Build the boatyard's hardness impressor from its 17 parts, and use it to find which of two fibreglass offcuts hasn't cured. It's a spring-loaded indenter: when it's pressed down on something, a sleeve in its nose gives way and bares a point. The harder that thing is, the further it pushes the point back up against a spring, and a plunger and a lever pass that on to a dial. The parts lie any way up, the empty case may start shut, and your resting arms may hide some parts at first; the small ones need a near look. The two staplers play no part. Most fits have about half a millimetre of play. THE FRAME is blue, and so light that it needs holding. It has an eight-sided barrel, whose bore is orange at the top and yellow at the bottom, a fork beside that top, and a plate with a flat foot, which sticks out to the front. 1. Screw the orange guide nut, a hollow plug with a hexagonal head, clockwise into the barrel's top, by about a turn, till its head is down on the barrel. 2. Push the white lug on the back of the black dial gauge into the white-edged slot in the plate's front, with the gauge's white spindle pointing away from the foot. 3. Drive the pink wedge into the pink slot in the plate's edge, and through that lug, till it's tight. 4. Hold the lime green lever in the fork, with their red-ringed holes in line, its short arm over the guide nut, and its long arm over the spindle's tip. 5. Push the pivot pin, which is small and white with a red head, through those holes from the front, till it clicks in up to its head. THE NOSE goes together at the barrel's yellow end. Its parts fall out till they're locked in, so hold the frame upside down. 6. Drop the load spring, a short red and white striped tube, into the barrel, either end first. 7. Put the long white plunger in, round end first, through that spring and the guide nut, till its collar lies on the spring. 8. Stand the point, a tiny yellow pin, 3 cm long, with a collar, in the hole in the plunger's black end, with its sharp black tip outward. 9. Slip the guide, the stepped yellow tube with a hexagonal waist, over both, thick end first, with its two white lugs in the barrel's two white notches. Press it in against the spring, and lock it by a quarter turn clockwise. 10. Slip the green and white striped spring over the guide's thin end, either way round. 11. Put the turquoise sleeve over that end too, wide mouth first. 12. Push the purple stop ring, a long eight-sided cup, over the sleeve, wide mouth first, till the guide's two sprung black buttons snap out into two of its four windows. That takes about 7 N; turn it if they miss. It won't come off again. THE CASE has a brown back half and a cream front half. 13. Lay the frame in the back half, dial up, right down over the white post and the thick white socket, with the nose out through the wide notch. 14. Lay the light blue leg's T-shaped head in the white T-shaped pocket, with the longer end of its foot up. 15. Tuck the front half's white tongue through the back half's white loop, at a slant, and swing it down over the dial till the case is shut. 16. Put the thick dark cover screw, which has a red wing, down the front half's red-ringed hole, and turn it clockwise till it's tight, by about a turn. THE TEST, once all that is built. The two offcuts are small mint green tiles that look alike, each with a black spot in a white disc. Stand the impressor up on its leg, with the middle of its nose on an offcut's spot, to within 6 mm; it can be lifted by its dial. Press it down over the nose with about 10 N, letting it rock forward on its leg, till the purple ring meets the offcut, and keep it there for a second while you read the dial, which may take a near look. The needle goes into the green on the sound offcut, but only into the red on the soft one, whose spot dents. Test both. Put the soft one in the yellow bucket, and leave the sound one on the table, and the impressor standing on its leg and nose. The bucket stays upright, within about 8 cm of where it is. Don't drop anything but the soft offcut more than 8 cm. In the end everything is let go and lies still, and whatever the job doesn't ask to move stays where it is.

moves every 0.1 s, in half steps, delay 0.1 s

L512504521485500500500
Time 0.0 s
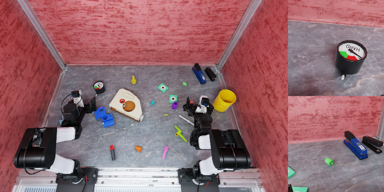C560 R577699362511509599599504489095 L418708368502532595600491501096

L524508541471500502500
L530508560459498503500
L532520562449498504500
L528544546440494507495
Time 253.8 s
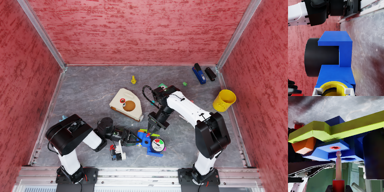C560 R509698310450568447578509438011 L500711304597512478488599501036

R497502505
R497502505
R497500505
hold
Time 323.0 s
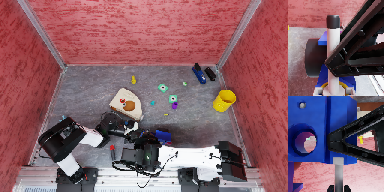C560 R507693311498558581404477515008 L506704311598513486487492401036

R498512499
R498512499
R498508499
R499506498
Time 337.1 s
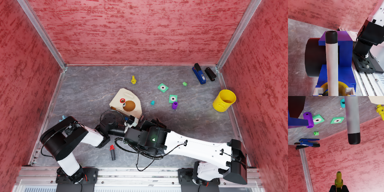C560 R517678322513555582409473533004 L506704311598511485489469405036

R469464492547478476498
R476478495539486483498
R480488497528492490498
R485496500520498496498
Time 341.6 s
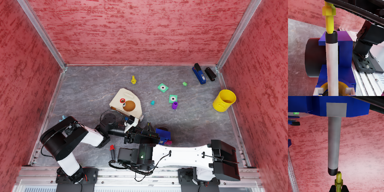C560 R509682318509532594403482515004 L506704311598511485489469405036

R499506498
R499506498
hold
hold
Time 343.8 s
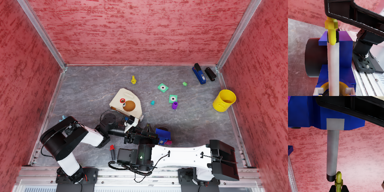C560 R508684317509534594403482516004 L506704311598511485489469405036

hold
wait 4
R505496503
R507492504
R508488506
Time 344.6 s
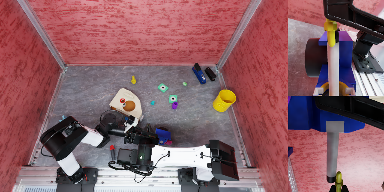C560 R508684317509534594403481515004 L506704311598511485489469405036

R507484504
R508480506
R510478507
R512478507
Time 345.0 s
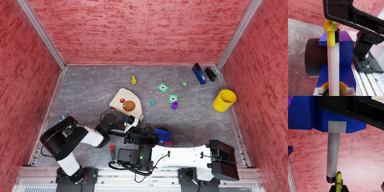C560 R508684317508533594403483515004 L506704311598511485489469405036

R514480504
R515482502
R517486501
R515486502
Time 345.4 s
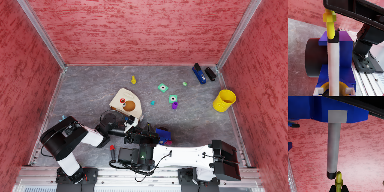C560 R509683318508533594403482515004 L506704311598511485489469406036

R513488502
R513490502
R513490502
R511490503
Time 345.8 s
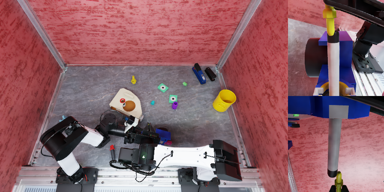C560 R509682318508533594403481515004 L506704311598511485489469406036

R511492503
R504494501
R496496499
R494498500
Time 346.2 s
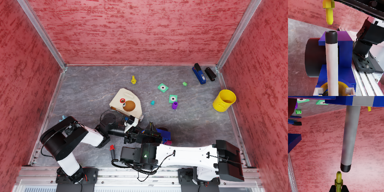C560 R512682318509533594402484515004 L506704311598511485489469406036

R492498500500500506498
R492498500500500506498
R492498500500500506498
R494498500
R494498500
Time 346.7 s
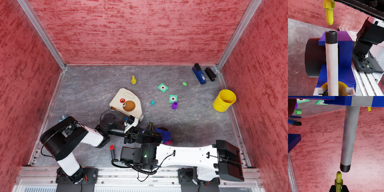C560 R511682318509533594403484515004 L506704311598511485489469405036

R496498499
R496498499
hold
hold
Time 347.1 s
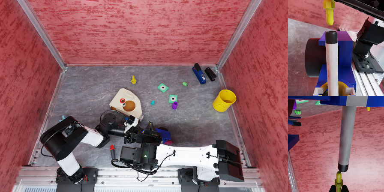C560 R511681318509533594403483515004 L506704311598511485489469405036

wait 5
R500502500
R498504499
R495506497
R495506497
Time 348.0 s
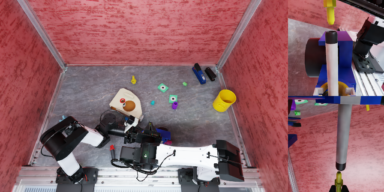C560 R511681318509534594403481516004 L506704311598511485489469405036

R498506499
R499508498
R499508498
R499508498500498494497
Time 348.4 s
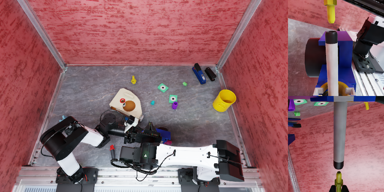C560 R510681318508534594403479516004 L506704311598511485489469405036

R499508498500498494497
R499508498500498494497
R499508498
R500506500
R502504499
hold
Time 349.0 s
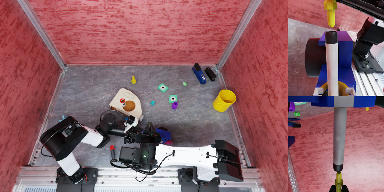C560 R510681318508534594403481516004 L506704311598511485489469405036

hold
hold
hold
hold
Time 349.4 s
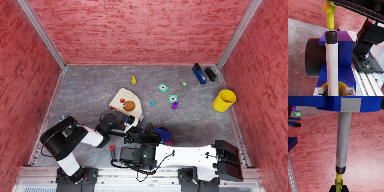C560 R510682318509534594403482515004 L506704311598511485489469405036

hold
R501500502
R501500504
R499502502
R498502499
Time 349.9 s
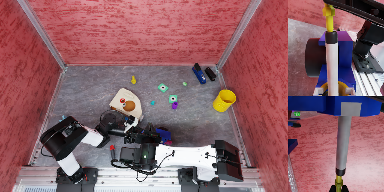C560 R510683318508534594403482515004 L506704311598511485489469405036

R498504499
R498506499500502500497
R498506499
R500504500
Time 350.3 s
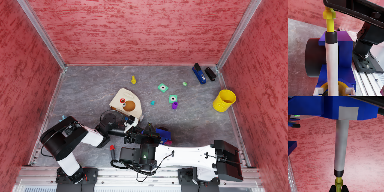C560 R510683318508534594403482515004 L506704311598511485489469405036

hold
hold
hold
hold
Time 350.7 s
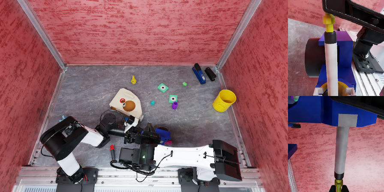C560 R510684318508534594403482515004 L506704311598511486490469405036

hold
hold
hold
hold
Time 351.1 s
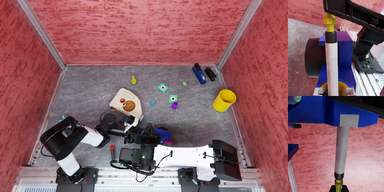C560 R510684318509534594403482516004 L506704311598511486490469405036

hold
hold
R500500500
R500504500
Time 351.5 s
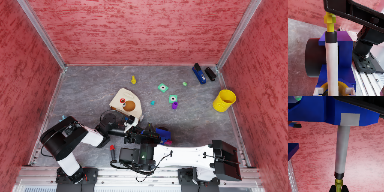C560 R510684318509534594403483516004 L506704311598511486490469405036

R499504498
R499506498
R499506498
R499506498
R499504498
R499504498
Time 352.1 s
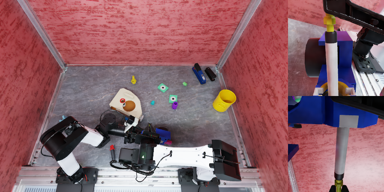C560 R510684318509534594403482516004 L506704311598511486490469405036

R502504499
hold
hold
hold
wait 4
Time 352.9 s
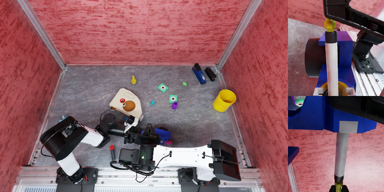C560 R510684317509534594403482516004 L506704311598511486490469405036

hold
R502500499
R499502498
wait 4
R502502499500500500514
R502500499500500500513
R501494487500500500510
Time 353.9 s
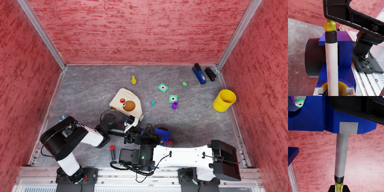C560 R510685317509534594403482516011 L506704311598511485489469406036

R499486473
R496472451
R495462439
R501466458496514514500 L482494524512490497490
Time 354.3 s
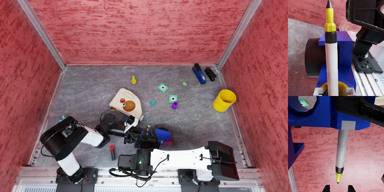C560 R509683312507533594402482514016 L506704311598511485489469406036

R511476487490526524500 L463486544525482493490
R515486508485534534500 L447480561535476492490
R511492516482534538500 L443472564543476490490
R504496515482534540500 L446468559545478491490
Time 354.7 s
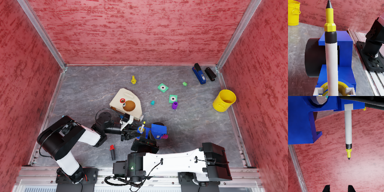C560 R508679309510537592407471522016 L500703318599510495497478402036

R498500513483532542500 L446470553546478493490
R494500514483532542500 L445474549545478498490
R494500514481532543500 L443474549545478498490
R492498515482534545500 L444474551546478499490
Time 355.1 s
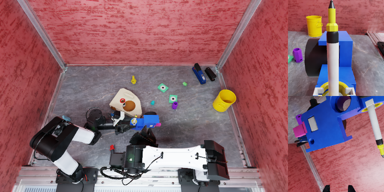C560 R507677311515545588419455537016 L491699327599506510510500400036

R489498513482534545500 L445476553546478501490
R487500514484532546500 L464484533532484501490
R487500514484532546500 L482490516521492500490
R485498515484532546505 L495494504511498501490
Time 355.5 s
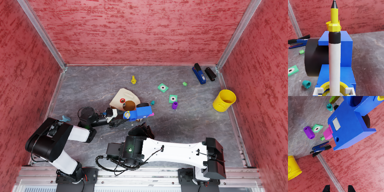C560 R506676314518554582437442552016 L483696335598504521520519404036

R481494514483534551505 L496498501
R479492514483534551500
R479494514485534550500
R480492516485534548500
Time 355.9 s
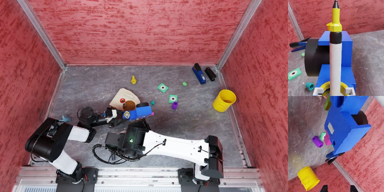C560 R505674317518562576460434563020 L483695334598503521520523405036

R480492516485534548500
R480490516486532546500
R481490514487528543500 L499504502
R480494510488524537500 L499504502
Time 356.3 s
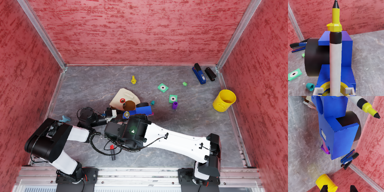C560 R503672320516569571484431571020 L483695334598503521520523405036

R480494510489522534500
R479492512489522534500
R480490512491522534500
R482490511492518531500
